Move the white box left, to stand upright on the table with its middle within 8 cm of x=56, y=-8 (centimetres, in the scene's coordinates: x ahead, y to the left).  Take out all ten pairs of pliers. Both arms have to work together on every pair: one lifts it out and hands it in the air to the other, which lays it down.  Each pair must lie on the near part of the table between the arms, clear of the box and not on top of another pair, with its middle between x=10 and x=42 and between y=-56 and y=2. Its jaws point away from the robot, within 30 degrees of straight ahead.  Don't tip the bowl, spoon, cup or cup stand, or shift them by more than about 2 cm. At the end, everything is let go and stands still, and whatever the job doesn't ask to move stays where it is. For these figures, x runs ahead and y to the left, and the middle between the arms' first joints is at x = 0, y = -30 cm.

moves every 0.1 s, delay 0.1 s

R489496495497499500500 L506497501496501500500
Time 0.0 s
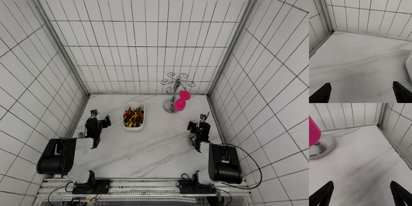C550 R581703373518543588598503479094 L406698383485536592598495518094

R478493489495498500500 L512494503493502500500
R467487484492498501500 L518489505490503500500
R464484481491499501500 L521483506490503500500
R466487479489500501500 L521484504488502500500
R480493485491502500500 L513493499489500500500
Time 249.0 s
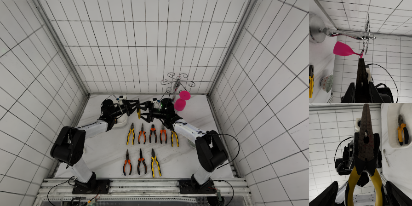C550 R478659367404512525509599490079 L478661385587501549497400508020

hold
hold
hold
R500500500500499500460
R500500500500499500460
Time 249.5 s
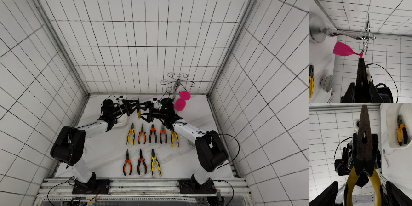C550 R478659367404512525510599490061 L478661385587501549497400508020

R500500500500499500460
R500499500500500501460
R500499500500500501460
R500499500500500501460
R500499500
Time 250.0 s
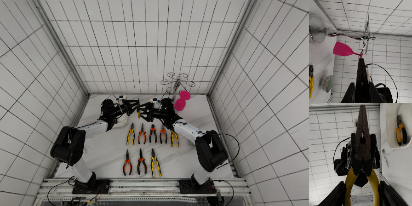C550 R478660367404512525510599490059 L478661386587501549497400508020

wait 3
L500500500500500500516
L500500500500500500516
L500500500500500500514
R501496499
R501495499
R501495499
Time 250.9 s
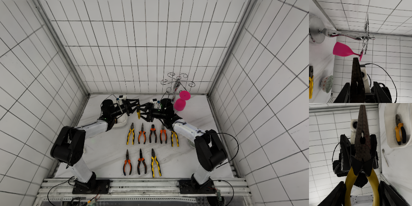C550 R478661368404513525510599487059 L478661386587501549497400507035

R513501496503499496490 L492501495
R524507494504499491490 L483501490
R526516481505498485490 L473505486499500505500
R526522470505498480490 L463506484499500510500
R518520468504497482490 L468503486499500511500
R515524466504497479490 L475511489497502515500
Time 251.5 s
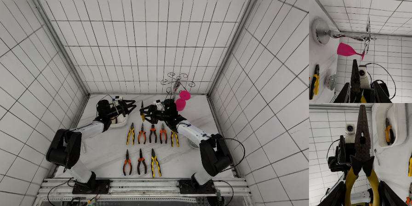C550 R485664363406525525524597493059 L468660384586505551503400505035

R514530464503497477490 L482521492495503519500
R513530467502498479490 L485522495494502518500
R516532465502498478490 L483519496495501520500
R518532464503498477490 L481518495495501521500
R517528468502498479490 L482515496496501519500
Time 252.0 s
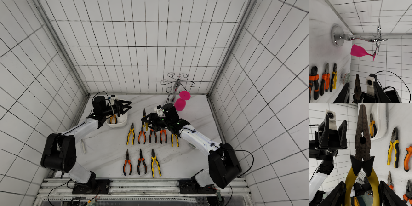C550 R489673351414545524545589498059 L463665384584525549524403508035

R519528466502498478490 L479516496496500520500
R522530466503498476490 L478521496495500522500
R521528469502498479490 L480520495495500520500
R525529468502498477490 L479523496494499521500
R527530468503499476490 L477529497492499523500
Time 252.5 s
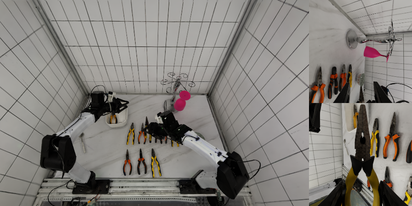C550 R493680340425562524564576503059 L458666385576542549546411505035

R525527470502499479490 L479529497492499520500
R528527468502499477490 L477529498492499521500
R532528469502499476490 L475531496492499523500
R530525473502499478490 L477527497492498520500
R533527471502499477490 L476526497493498521500
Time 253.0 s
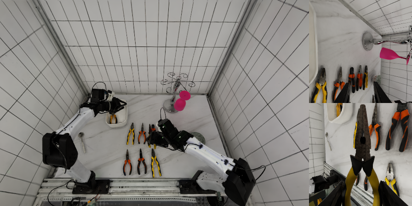C550 R499686330439575525578561509059 L452671387565559549564423507035

R536528470502500475490 L475527496492498522500
R534525473502500477490 L477524496493499520500
R538525472502500476490 L477525496492499521500
R542526473503501474490 L476526495492499523500
R539524475502502476490 L479524495492499520500
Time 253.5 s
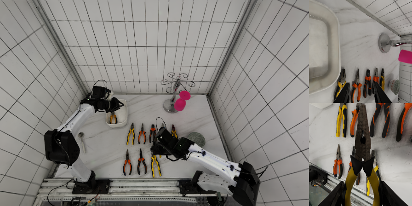C550 R507694319457586527590540515059 L444676390547574548581442510035

R542525474502502475490 L477524494493499521500
R545525475503503473490 L477524493492499523500
R543523477503503476490 L480521494493499520500
R544527479503504476490 L479521495493499521500
R544532482504505477490 L478522494493499522500
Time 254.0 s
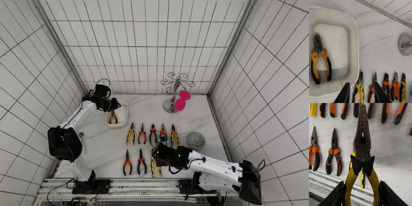C550 R515701308475593528596519520059 L438680391528584547592463511035

R542532484504504478490 L479521494493499521500
R535532491504505482490 L479520494493499520500
R528529499504505486490 L480518493493499518500
R522527503504505490490 L481516493494499516500
R517522503504504492490 L484515493494499514500
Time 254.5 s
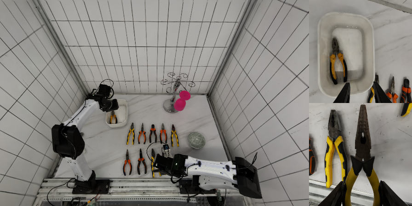C550 R523713303490595529598505519059 L433684392510588546598483512035

R514517503504503494490 L486514492494499512500
R513513503503502494490 L489513492494499510500
R514511504503502494490 L490512492494499509500
R514511504503502493490 L491511492494499508500
R516512503503502493490 L491511493494498508500
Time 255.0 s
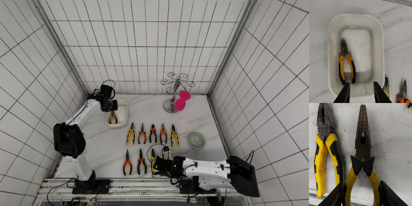C550 R522718303488595530598506518059 L430686393501589545599492512035

R517512503503502492490 L491511492494498508500
R517512503503502492490 L491511492494498508500
R517509503503502492490 L492511491494499507500
R517506503503502492490 L493510491494499505500
R517504502503502492490 L494509491494499504500
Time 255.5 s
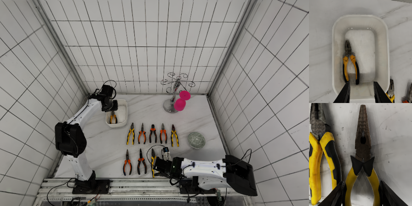C550 R522721303489595530598506519059 L429687393497589545599498512035

R518503502502502492490 L495509491495499503500
R518504502502502492490 L495509491495499503500
R519503502502502492490 L495509491495499503500
R518503501502502492490 L496509491495499502500
R515503500501501493490 L497508493495499502500
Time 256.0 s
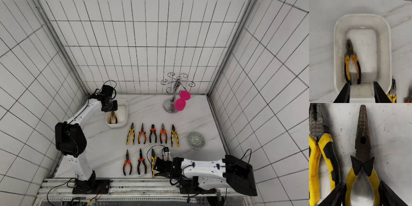C550 R523721304490594532598504518059 L428687393495590544599500513035

R511502500500501495490 L498506495497499501500
R507501499500500497490 L499504497
R503501499
hold
hold
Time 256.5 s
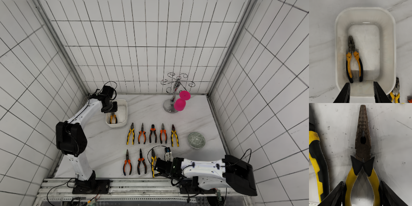C550 R526722304496594533599499517059 L427689391493591540599502513035

hold
hold
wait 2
L501498500
L501498501
L501498501
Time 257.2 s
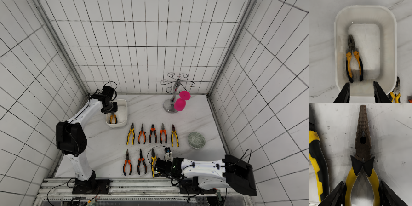C550 R526722304496594533599499517059 L427690391493592539599502513035

L500497501
L500497501
L500497501
L500497501
R499500500500500500518 L497506507498499501505
R499500500500500500518 L493515512495497502505
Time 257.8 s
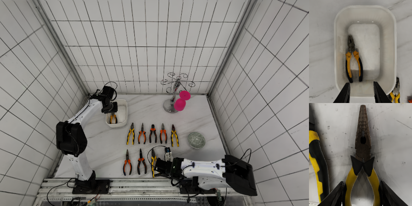C550 R526722304496594533599499517059 L427690391493591540599502513037

R499499500500500500516 L489526520492495503500
L486538524489494504500
L483542520487494505500
R500493500500500501500 L479541518486493505500
R500486500501500503500 L478539518486493506500
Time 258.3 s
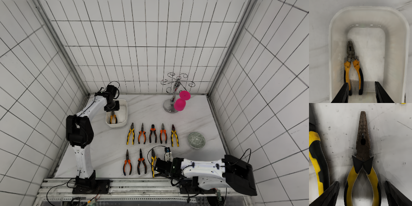C550 R526722304495594533599499517075 L425700401488594531598506518039

R500482500502500504500 L480536517487493505500
R499470500504500506500 L480541511488494505500
R499463500504500506500 L481543505488495504500
R501468501504500505500 L484536500490496503500
R503470501503501504500 L487527499493497503500
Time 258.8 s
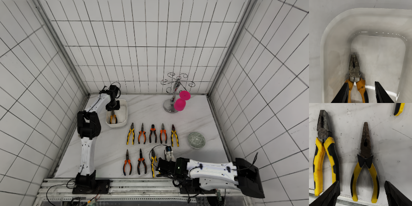C550 R524712304486592538598508518075 L420713409483596521597512522039

R506476500503501502500 L490519497495498502500
R504475500503501502500 L492514498496499502500
R503476500503500503500 L492516498496499501500
R503480501502501502500 L492517499496499501500
R503485500 L492517499496499501500
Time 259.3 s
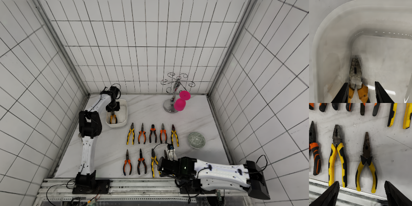C550 R525705304482590541598511518075 L420715408482596520596513523039

R502487500501500501500 L492516498496499501500
R501487500 L493513498497499501500
R501486501502500502500 L493512499497499501500
R500484501502500503500 L493512498496499501500
R500484501502500503500 L493512497496499501500
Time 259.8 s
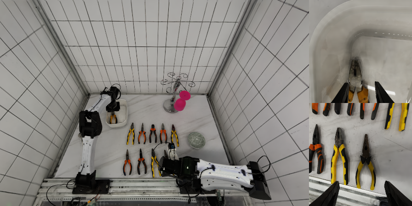C550 R525701304481589542598512518075 L419717409482596520596513523039

R500487501 L493511497496499501500
R500491500 L495507496497500501500
R500493500 L498502498
R500494500
R500494501
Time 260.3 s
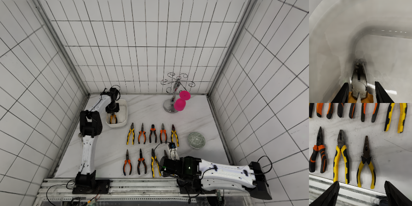C550 R525700304480588543598513518075 L417720408481597516596515524039

R500494501
R499494501
R500496501
hold
hold
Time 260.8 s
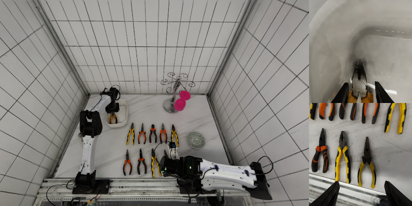C550 R525698304479588543597514518075 L417719408481597516596515524039

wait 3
L499504501
L498507501
L498509501
L498511502
L497513501
L496515500
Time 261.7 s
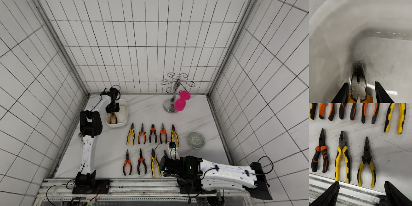C550 R525698304479588543597514518075 L417720409481597517596515523039

L495515499
L495512499
L495509499
L496507499
L497506498
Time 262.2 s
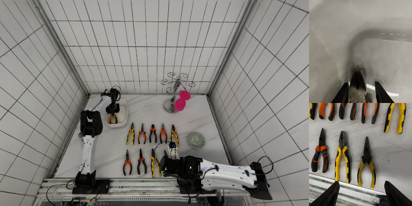C550 R525698304479588543597514518075 L417722409481597517596515523039

L497506498
L497506498
L497505498
L497505498
L497505498
L497505498
L497505498
L497505498
L497505498
L497505498
L497505498
L497505498499499500461
L497505498499499500461
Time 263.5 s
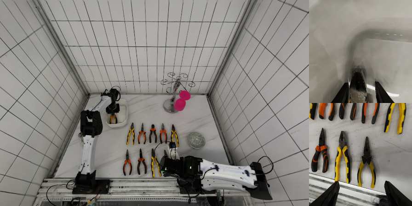C550 R525698304479588543597514518075 L417723410480596518596515523024

L499504497499499499477
L499504497499499500476
L499504497499499500476
L499504497
L499504497
L499504497
L499504497
L499504497
L499504497
L499504497
L499504497
L499504497
L499504497
L499504497
L499504497
L499504497
R496497505500500503500 L501492500502497499490
R493494509499500507500 L503481503505494498490
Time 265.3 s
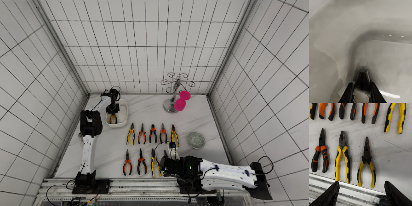C550 R525698304479588543597514518075 L417723410481596518596515523025

R489490516498499512500 L504466503508495498490
R484487518497497515500 L504452503512497498490
R483489514497495513500 L505447503513498498490
R480490511496493513500 L505432505515500495490
R479489511496493514500 L506420511517501492490
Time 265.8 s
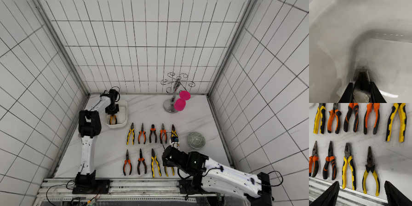C550 R523694312469585543595528514075 L416720407481596519596514525025

R482490508497494512500 L506427512516501493490
R480488508498494513500 L505427510515502492490
R478485512498494515500 L511427505512504486490
R476481519497495519500 L518421502511505480490
R479484515498495516500 L517426503512504483490
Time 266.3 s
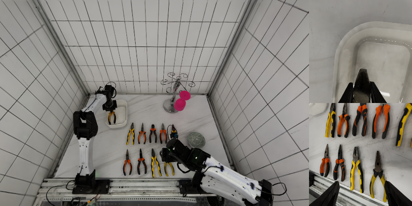C550 R521692317458582539590541513075 L417708408492596525597502526025

R479484508500493513500 L516432503512504487490
R476480511500493516500 L526437497511505484490
R474476519499494520500 L536439493511506478490
R472471526499495523500 L544437489511506473490
R469469527499494525500 L548435486512506470490
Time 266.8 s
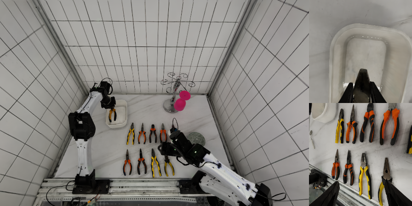C550 R517690323448577537585552511075 L422700407507596528596486523025

R467466526500493526500 L551435488513506468490
R468465527500493527500 L553437489513505467490
R468462527501493528500 L555438490513505466490
R468462528500493529500 L557437490513506466490
R474467518501494522500 L545441495513505473490
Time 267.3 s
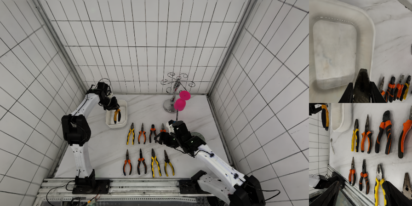C550 R509685335429563532568573508075 L436692399540587529586454519025

R475466519501494522500 L546438494514505472490
R475464521501495524500 L549436492514506471490
R480469518501496520500 L543440492513505475490
R480469520501496521500 L547436492513506473490
R479466521501495522500 L549433491514507470490
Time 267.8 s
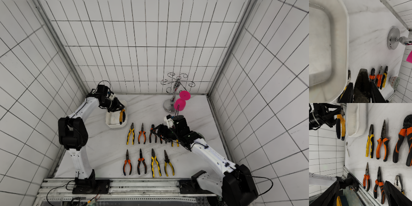C550 R503680342417548529552585506075 L447687396559575531574435517025

R482470518502496519500 L541438492513506475490
R481468520501496520500 L544435490513507472490
R480464521502496522500 L548431489514508470490
R484470518502496518500 L540435489514507474490
R484469520502496519500 L544431487514508472490
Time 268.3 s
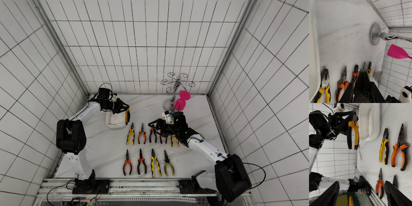C550 R498676350410533528535594502075 L458684392575558531557419515025

R488470512503496515500 L533433492515507478490
R487469515503496517500 L535432489515508476490
R489472512503496514500 L531433490514508478490
R488473514502496515500 L533434487514508477490
R489473514502496515500 L533434487514509478490
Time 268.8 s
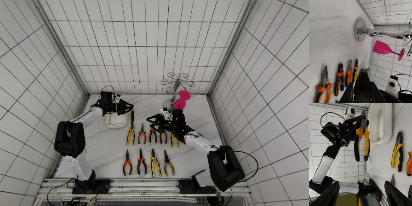C550 R494672355406521528523597501075 L465680390583544533543410513025

R490474513503496514500 L531434486515509479490
R491475511503496513500 L528433487515509480490
R493476508504496511500 L524434487515508482490
R495479506504496509500 L519437488515507485490
R495481505504497508500 L518438487515507487490
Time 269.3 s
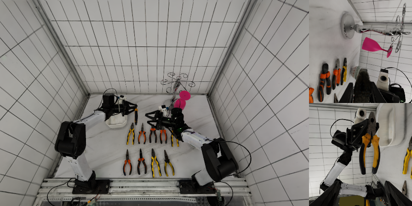C550 R491668359404510527510599499075 L473677389590530532528405511025

R495483505503497507500 L518440486515508487490
R495484505503497507500 L518441485515508487490
R495485505503497507500 L518442484514508487490
R495486504503497507500 L516444485514508488490
R496488502503496505500 L514445486514507490490
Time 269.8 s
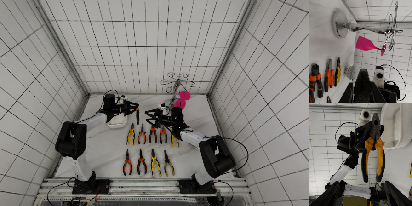C550 R490666362404505527505600499075 L476674388592523532521403510025

R497488501504496504500 L511447487514507492490
R497488500504496503500 L510450488513507493490
R498490500504497503500 L509451487513507493490
R498492500503497502500 L509451487513507494490
R499494499502498502500 L508454489512506494490
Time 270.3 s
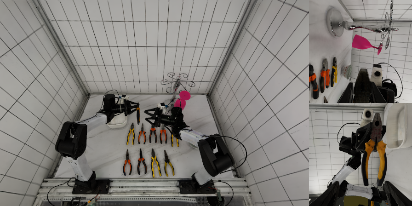C550 R490664362403502526502600500075 L477670386593519530517402506025

R499496499 L506464493510504496490
R500498500 L503477498507502497490
L500491503503500499490
L499501504
L499503504
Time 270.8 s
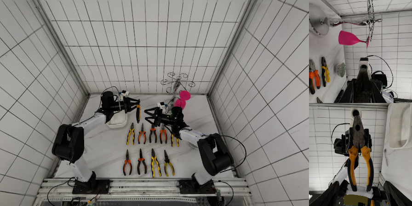C550 R489663362403500524501600502075 L479660384596511527513401496025

L499504504
L499504503
L499505503
L499505503
L499505503
L499505502
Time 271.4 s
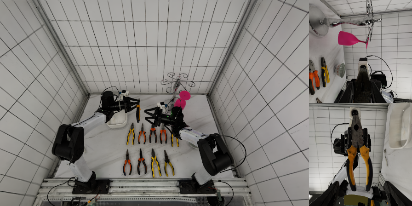C550 R489663362403500524501600502075 L479659384596511527513401495025

L500505501
L500505501
L500504501
L500504501
L500504500
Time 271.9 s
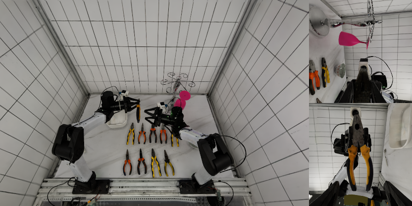C550 R489663362403500524501600502075 L479660384595512528513401496025

R490498504502496500505 L500503500
R483497508504494500505 L500503500
R480497508505493499500 L500503500
R481499503504494499500 L500503500
R481500497503495499500
R481502495502496499500
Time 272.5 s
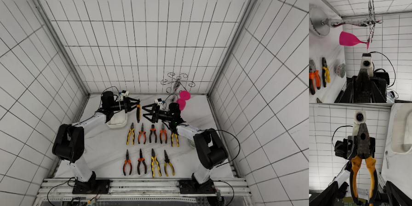C550 R485661367402499521500600506079 L479661384595512528513401497025

R483504496501497499500
R486504498
R490504498
R490503498
R489503498
